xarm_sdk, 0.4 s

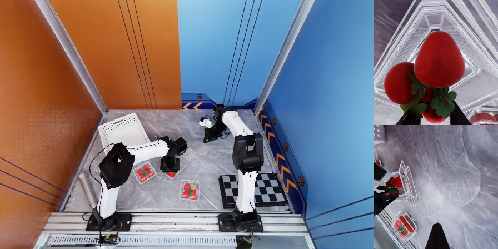R 388 -162 129, -8 49 -87, 48 -74 -47, 0. L 241 31 34, -13 1 -99, 0 -100 -1, 35. Camera -132 -66 892, 65 1 -76, 1 -100 -1
right.set_servo_cartesian([388.0, -162.0, 129.5, -151.8, -10.1, 27.6])
right.set_gripper_position(0)
left.set_servo_cartesian([241.2, 31.2, 33.5, -179.4, 7.3, 0.3])
left.set_gripper_position(314)

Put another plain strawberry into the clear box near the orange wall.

right.set_servo_cartesian([388.0, -161.9, 129.7, -151.9, -10.0, 27.6])
left.set_servo_cartesian([242.1, 28.3, 31.6, -180.0, 7.2, 0.2])
left.set_gripper_position(429)
